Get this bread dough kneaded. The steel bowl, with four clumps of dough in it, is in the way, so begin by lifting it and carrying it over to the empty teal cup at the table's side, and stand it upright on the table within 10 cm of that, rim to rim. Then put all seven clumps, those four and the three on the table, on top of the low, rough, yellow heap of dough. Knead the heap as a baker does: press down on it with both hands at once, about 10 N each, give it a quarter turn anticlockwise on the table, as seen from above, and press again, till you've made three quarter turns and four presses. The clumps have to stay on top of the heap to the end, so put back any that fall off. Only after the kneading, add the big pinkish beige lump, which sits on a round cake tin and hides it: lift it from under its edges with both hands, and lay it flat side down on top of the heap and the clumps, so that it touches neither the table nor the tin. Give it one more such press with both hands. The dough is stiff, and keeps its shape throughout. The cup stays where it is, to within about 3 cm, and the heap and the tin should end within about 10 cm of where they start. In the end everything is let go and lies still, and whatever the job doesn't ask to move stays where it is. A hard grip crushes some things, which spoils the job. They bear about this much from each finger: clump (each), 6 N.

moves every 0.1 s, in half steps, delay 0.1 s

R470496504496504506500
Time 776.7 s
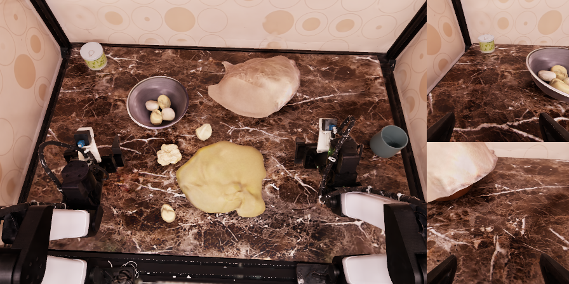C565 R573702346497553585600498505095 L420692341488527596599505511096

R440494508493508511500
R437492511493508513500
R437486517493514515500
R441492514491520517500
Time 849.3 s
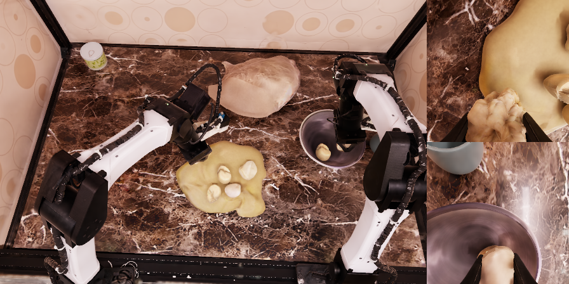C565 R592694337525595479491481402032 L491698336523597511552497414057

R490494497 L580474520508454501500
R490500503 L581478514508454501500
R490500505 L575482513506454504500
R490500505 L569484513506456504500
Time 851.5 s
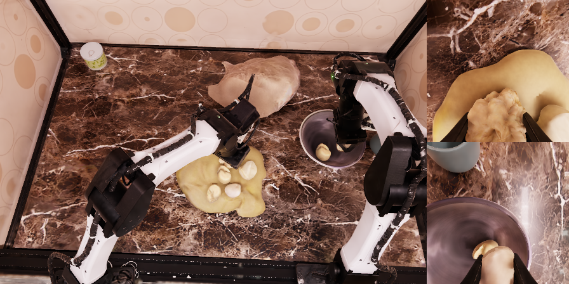C565 R590691336525595479492481402032 L512706335516597517580498440057

L503494514510498499500
L503494514510498499500
L503494514508498499500
L503494514508498499500
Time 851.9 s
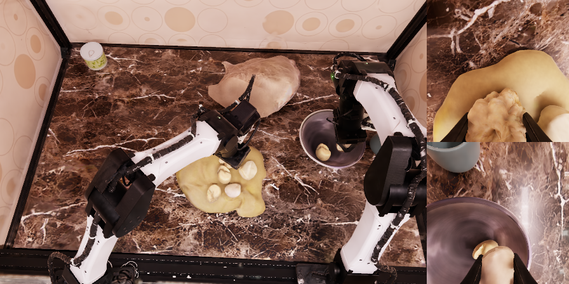C565 R590691336525595479492481402032 L512706335516597518580498440057

L503494514508498499509
L503494514508498499509
L503494514508498499506
L500494506
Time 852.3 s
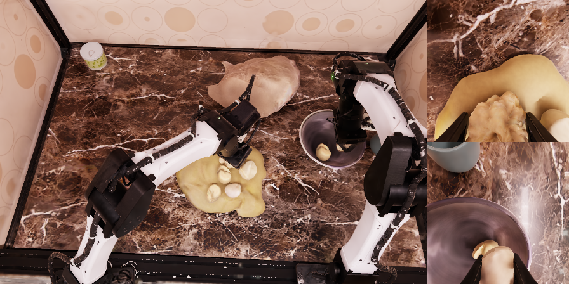C565 R590691336525595479492481402032 L512706336516596521580499440065

L498496500
L498498498
L498498496
L498496496
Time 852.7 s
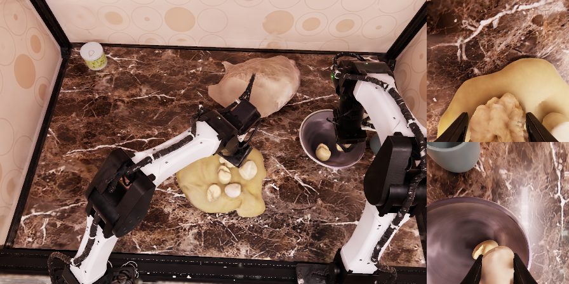C565 R590692336525594479492481402032 L513705337516596522580500440066

L489468491502502498500
L481440485504504496500
L479430485506506496500
L461430485508506493500
L440446480508506493500
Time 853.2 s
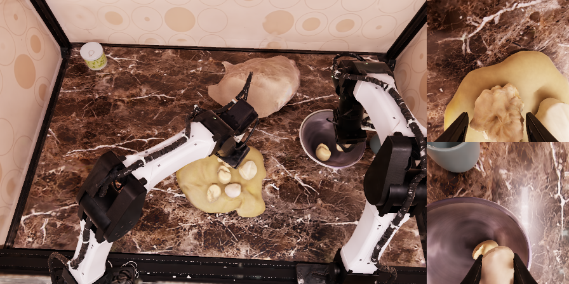C565 R590692336525594479492481402032 L510700335517596524580500440066

L420464474508508493500
L443472490508506493500
R496498500500492500500 L450470498509506489500
R494496500502484500500 L452472495511508487500
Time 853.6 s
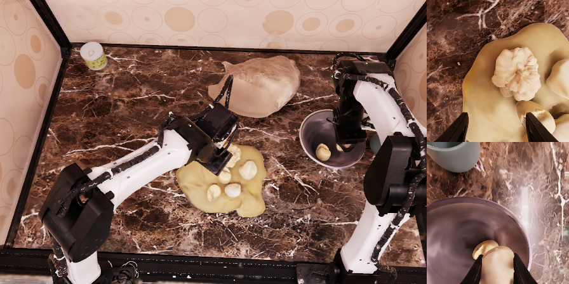C565 R590692336525595479492481402032 L498696330517595525579502439066

R490494499502476498500 L433478483509510487500
R494494496502480498500 L449474492507508487500
R495488492502474498500 L456470495509510487500
R498480494506470496500 L453474491509512487500
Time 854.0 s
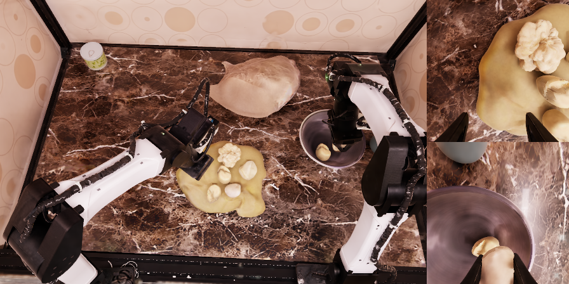C565 R588693337526595481500480402032 L487695327519594528579503438066

R495476492508464495500 L434480479507512487500
R498474494508470495500 L451478487507510487500
R500476496508470495500 L455476489509510487460
R500480498508468493500 L455480487509512487460
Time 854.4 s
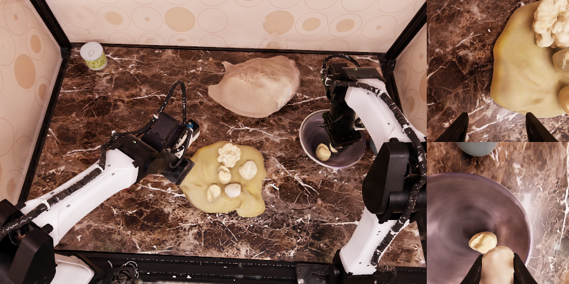C565 R586692336528595486513482403032 L475693324521593530578503438056

R498480494508464493500 L436484478507514487460
R498480496508470493500 L453482487507512489479
R500478500508470495500 L455480485509514487490
R500478500508468495500 L453482481507514489500
